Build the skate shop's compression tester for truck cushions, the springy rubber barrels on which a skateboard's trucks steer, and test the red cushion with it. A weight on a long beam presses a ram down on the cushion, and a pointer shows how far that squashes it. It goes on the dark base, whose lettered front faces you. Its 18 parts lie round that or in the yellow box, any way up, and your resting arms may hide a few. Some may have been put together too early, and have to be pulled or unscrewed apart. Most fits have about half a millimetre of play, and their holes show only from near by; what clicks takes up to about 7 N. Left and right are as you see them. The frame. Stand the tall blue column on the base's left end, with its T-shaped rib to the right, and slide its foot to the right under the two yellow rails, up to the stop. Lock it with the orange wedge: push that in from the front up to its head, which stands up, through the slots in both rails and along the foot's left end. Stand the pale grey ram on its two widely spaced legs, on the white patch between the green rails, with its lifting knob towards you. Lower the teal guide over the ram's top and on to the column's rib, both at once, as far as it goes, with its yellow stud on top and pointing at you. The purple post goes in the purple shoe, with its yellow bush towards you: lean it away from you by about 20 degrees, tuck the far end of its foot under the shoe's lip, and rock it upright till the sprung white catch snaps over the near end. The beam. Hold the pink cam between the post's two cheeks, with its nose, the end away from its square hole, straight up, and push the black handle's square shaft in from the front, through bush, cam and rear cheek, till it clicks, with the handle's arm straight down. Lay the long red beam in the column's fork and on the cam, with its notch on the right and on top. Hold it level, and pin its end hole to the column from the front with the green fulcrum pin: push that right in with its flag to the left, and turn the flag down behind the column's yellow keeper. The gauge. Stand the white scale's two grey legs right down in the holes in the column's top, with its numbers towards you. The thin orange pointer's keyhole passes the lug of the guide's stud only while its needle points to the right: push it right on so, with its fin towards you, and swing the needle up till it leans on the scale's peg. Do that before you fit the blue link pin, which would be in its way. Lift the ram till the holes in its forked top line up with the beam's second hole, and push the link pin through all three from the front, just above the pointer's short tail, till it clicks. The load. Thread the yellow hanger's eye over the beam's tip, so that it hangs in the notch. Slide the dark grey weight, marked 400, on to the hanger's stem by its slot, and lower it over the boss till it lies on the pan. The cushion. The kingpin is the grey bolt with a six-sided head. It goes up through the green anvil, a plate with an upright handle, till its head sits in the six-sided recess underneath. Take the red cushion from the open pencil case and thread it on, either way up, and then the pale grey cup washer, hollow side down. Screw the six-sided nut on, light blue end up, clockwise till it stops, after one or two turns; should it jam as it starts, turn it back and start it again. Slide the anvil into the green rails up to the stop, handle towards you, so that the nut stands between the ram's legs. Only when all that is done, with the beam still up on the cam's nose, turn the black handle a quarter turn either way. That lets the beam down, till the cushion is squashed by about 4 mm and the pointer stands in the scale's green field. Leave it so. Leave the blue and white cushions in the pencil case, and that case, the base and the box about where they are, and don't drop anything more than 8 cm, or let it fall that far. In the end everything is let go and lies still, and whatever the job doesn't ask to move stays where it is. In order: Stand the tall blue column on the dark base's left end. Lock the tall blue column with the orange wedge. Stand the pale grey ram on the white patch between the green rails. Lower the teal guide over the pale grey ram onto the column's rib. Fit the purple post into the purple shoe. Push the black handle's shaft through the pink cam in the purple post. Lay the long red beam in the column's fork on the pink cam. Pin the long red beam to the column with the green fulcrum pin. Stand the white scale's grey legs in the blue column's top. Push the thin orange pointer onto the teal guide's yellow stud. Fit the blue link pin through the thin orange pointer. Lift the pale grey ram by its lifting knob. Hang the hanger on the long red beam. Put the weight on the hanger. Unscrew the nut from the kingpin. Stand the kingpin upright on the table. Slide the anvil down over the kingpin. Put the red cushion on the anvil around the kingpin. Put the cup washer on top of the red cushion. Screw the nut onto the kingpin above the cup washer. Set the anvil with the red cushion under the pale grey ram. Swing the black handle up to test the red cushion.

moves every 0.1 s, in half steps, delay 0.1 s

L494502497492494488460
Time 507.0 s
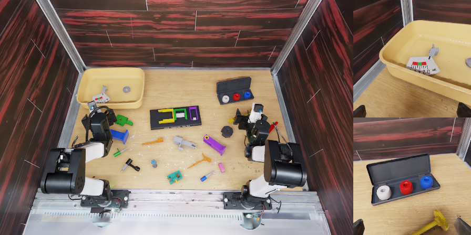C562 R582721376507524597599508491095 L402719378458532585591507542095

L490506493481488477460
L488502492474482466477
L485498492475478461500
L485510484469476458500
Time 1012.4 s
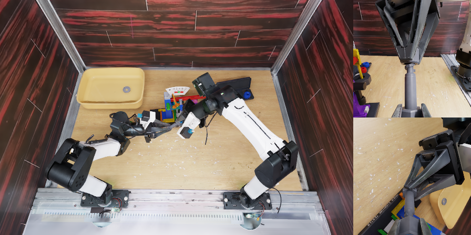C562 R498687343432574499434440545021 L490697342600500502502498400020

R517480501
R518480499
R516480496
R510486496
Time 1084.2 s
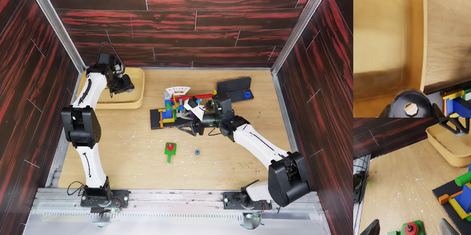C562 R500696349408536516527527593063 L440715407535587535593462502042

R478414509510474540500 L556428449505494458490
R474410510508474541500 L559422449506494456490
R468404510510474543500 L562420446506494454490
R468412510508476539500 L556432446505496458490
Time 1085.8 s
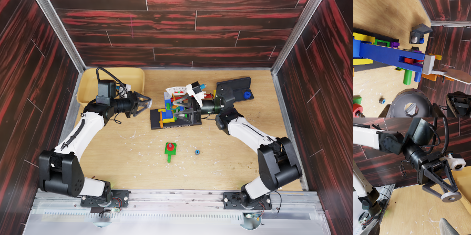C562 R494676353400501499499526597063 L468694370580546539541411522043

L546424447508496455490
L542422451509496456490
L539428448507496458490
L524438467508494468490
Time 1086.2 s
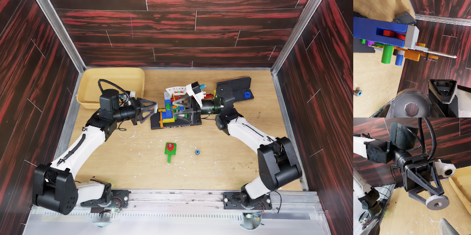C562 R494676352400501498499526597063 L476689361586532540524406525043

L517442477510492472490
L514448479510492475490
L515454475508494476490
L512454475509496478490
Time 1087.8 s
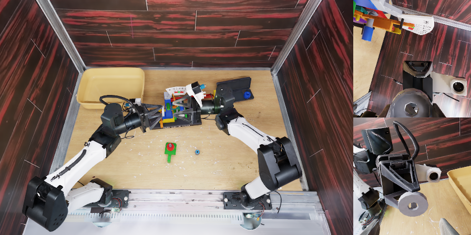C562 R494676352400501498499526597063 L483680352589513544501404527043

L499482496507500496490
L500492497
hold
hold
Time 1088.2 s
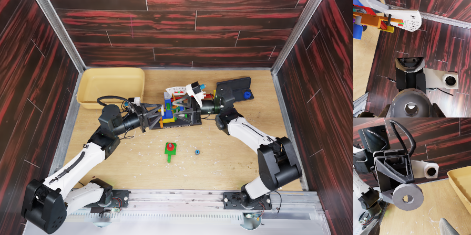C562 R494676352400501498499526597063 L483677352589509545498403523043

L500504500
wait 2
R482500498
R469500496500498500500
R461498496
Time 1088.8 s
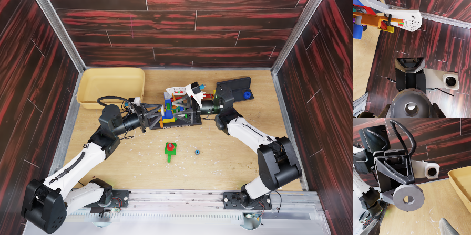C562 R493676352400501498498526597063 L483677352589509545498403523043

R473494503
R480490508
R483490511
R480490510
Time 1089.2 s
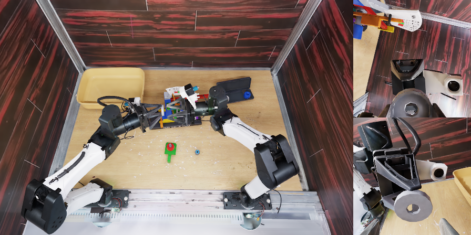C562 R488677350400501495496527596063 L483677352589509545498403523043

R480492508
R480492508
R481492506
R483492508
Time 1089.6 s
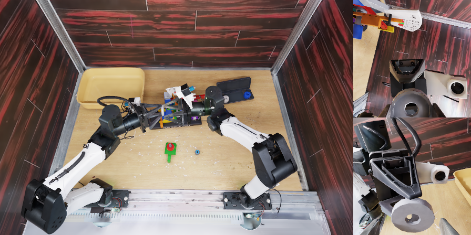C562 R485677350400501495496527596063 L483677352589509545498403523043

R490492509
R495492510
R500490508
R498490507
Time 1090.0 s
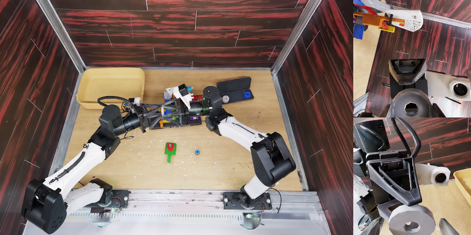C562 R483677351400501496496527596063 L483677352589509545498403523043

R498490507
R500492506
R500496503
hold
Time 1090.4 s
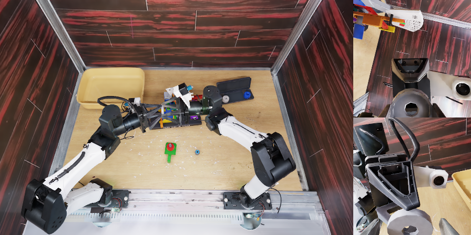C562 R483676351400501497497526597063 L483677352589509545498403523043

hold
R500498500500498500460
R500498500500498500460
R500498500500498500460
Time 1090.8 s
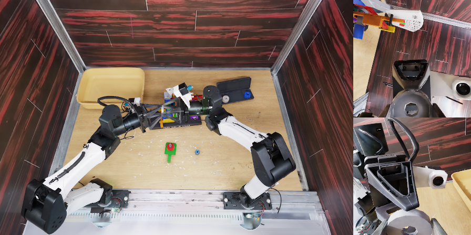C562 R482676352400501497497526597044 L483677352589509545498403523043

R500500500500498500460
R501500499500498500460
R501500499500498500460
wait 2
L500500500500500500514
L500498500500500500514
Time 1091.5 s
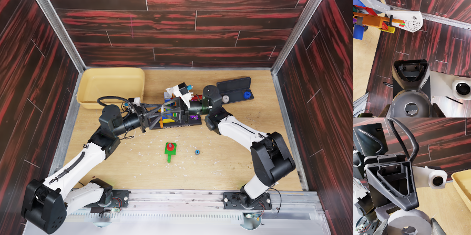C562 R482676352400501497497526597043 L483677352589509545498403523043

L500500500500500500513
hold
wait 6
R499502499 L476498489
L451496477
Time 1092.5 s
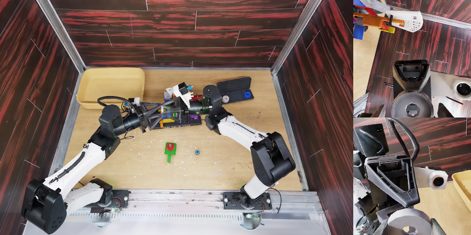C562 R482676352400501496497525597043 L483677352589509545498403523055

L456518467491496508500
L474546466481494518500
L500582465468492530479
L509606465460486539479
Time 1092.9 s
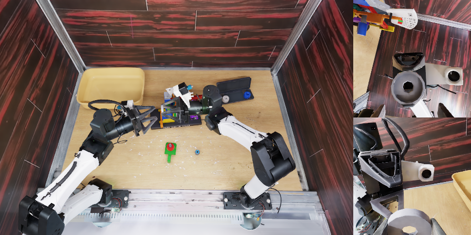C562 R482676352400501496497525597043 L477676347588512547500403524051

L506608462464482549488
L497600462471478554500
R520508501499502493490 L490586466481478556500
R540516499499502484490 L486576470486478556500
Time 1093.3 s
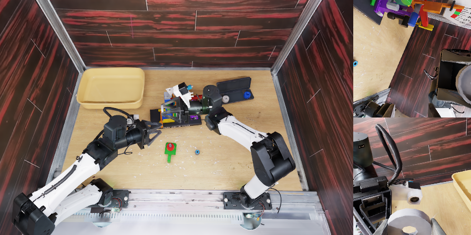C562 R482676352400501496497526597043 L482692338581539544520411541035

R543528490500502470490 L484572471493478558500
R543528482502502460490 L483572472498480559500
R531528474503500453490 L483572475502480561500
R527538473502502446490 L478568479506480563500
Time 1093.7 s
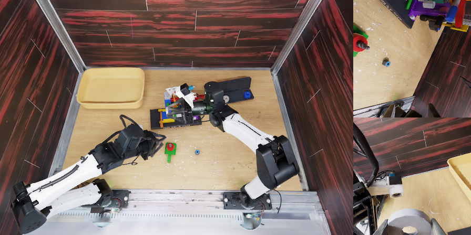C562 R487681352401513498502529596043 L483701330569558544540419544035

R522552471498502442490 L478562482512482560500
R524558470498504439490 L478556485516484559500
R517560468497502438490 L475552488520486555500
R514564471496504436490 L478548491523488555500
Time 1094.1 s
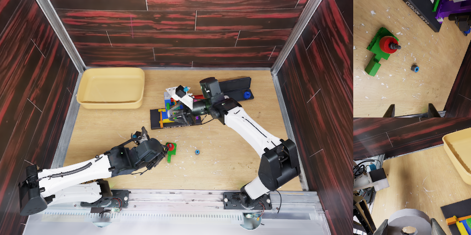C562 R490685351407537500511526596043 L484711323549574547562433541035

R510566475494504437490 L478544493529492552500
R511566476494506437490 L482540495530494551500
R511564479496506436490 L482536498535496550500
R511560482497506438490 L483532499536498548500
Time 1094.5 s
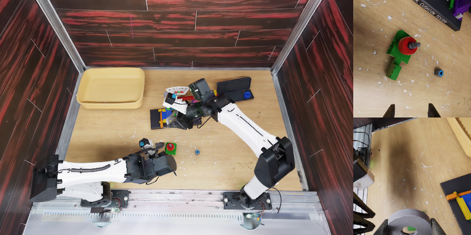C562 R489692347421562500519523595043 L484721318531579554579447532035

R509560483497506438490 L483530502539502545500
R511562482497506438490 L483528505541504544500
R511564482497508438490 L486526508544506541500
R512564484497510438490 L488526508546508542500
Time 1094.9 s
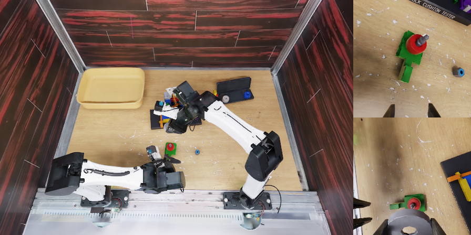C562 R488701344442582500525518595043 L485728315517575564590462520035

R515566484497510438490 L491524511549512539500
R516568485497510438490 L494520511549514536500
R520572484497510438490 L495518515551516535500
R522570485497510440490 L492520515550518533500
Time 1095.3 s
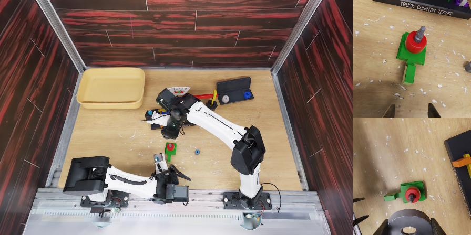C562 R486712342471596500531509594043 L486735313510563577597477505035

R525552485498510453490 L487512515540512529500
R525542488500508465490 L488512516541514527500
R524532491501506472490 L492510515540516526500
R519528494501504477490 L489512515539516527500
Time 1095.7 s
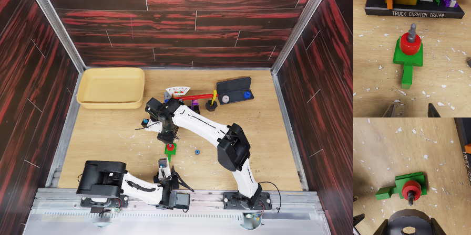C562 R487721340492600500535503593043 L487739314511551585599487495035

R513530493499504482490 L488504514530510521500
R512526495499502487490 L490494512522504515500
R509522495499502493490 L488492511516502512500
R509516495499500493490 L484494509514502512500
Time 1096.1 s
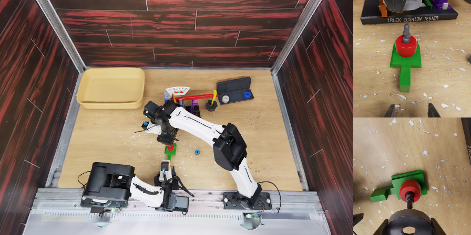C562 R487725340498600500537501593043 L487740314513544589599493489035

R510520493497500494490 L484496509512502513500
R507522493 L483498508512500513500
R509528492497500494490 L484498506511500512500
R507526493497500494490 L486500505507500510500
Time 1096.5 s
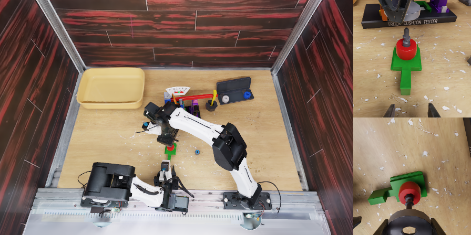C562 R487727340498600500537501593043 L487740315513541590599495488035

R507518493 L491498502504500504500
R507514493 L494498503
R509512492497500494490
R509512492497500494490
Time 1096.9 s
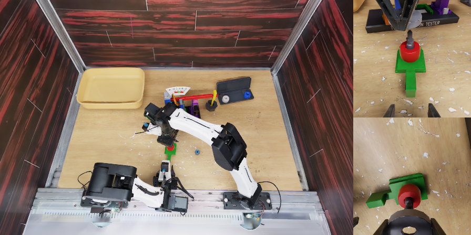C562 R487729340497600500537501593043 L486740315512539592599499488035

R509510492497500494490
R509510492497500494490
R509510492497500494490
R507508493
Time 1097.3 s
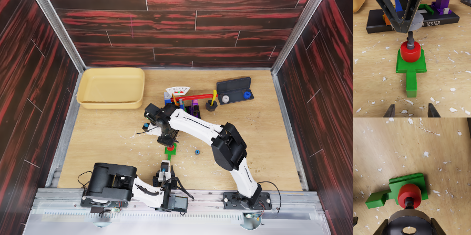C562 R488729340498600500537501593043 L485740315512538592599499487035

R506506495
R504502496
R504500499
hold
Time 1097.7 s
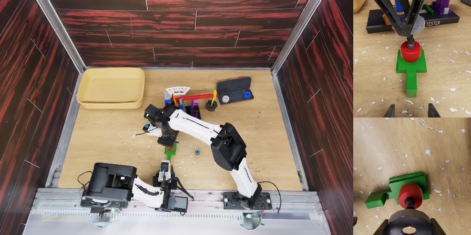C562 R488730340499600500537501593043 L485740315512538592599499487035

hold
hold
hold
hold
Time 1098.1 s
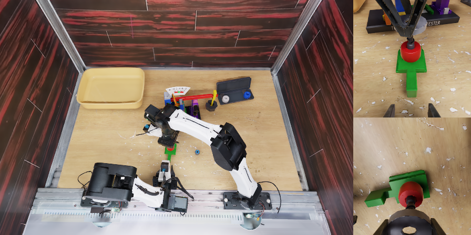C562 R489730339500600499537501593043 L485740315512538592599499487035

R499504501
R499510501
R499510501
R499516501503500500490
R496518504
R494514505
R491512505
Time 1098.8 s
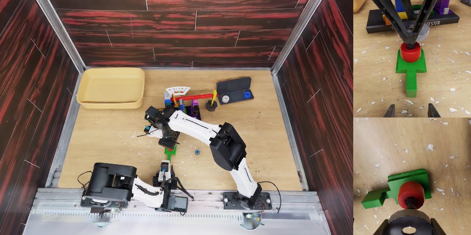C562 R490732339502600499537501593043 L485740315512538592599499487035

R491514505
R493512504
R493508504
R493504504
